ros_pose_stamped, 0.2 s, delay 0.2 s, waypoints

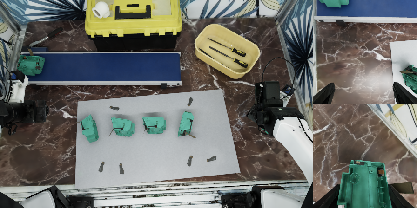R 273 -377 84, 30 -43 -85, -68 -73 13, 70. L 289 395 144, 42 -1 -91, 0 -100 1, 93. Camera -4 6 871, 39 -1 -92, -2 -100 0
right_pose: {position: {x: 0.2734, y: -0.3774, z: 0.0837}, orientation: {x: 0.901, y: -0.335, z: 0.226, w: 0.157}}
right_gripper: {position: 0.0697}
left_pose: {position: {x: 0.2892, y: 0.3945, z: 0.1435}, orientation: {x: 0.976, y: 0.000, z: 0.216, w: 0.007}}
left_gripper: {position: 0.0926}

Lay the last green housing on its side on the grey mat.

right_pose: {position: {x: 0.2672, y: -0.3066, z: 0.0760}, orientation: {x: 0.911, y: -0.412, z: -0.013, w: 0.023}}
right_gripper: {position: 0.0568}
left_pose: {position: {x: 0.2886, y: 0.3949, z: 0.1435}, orientation: {x: 0.976, y: 0.002, z: 0.218, w: 0.005}}
left_gripper: {position: 0.0925}
